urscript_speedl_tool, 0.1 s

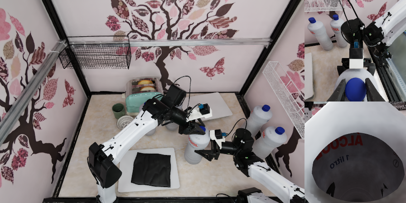R 194 700 351, -97 10 22, 22 3 97, 77. L 188 579 355, 85 50 -17, -19 -2 -98, 31. Camera 918, -2 75 66, 100 2 0

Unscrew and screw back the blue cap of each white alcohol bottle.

speedl(in_tool([0.000, -0.001, 0.000, -0.46, 0.02, 0.06]), a=5) # right
rq_move(155) # right
speedl(in_tool([0.000, 0.001, 0.000, 0.51, 0.00, -0.30]), a=5) # left
rq_move(255) # left
